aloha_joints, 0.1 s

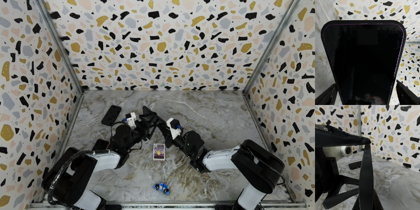R joints 46 100 36 62 0 1, 327 29 188, 71 71 -2, 71 -71 0, 10. L joints -27 88 29 57 17 -91, 349 67 210, 71 -70 -1, 2 1 100, 85. Camera -138 62 889, 65 -1 -76, 0 -100 1
[-0.475, 1.530, 0.501, 0.999, 0.304, -1.580, 0.92, 0.806, 1.739, 0.627, 1.080, 0.003, 0.009, 0.11]

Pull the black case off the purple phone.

[-0.541, 1.512, 0.482, 0.995, 0.240, -1.582, 0.92, 0.806, 1.739, 0.627, 1.080, 0.003, 0.009, 0.00]
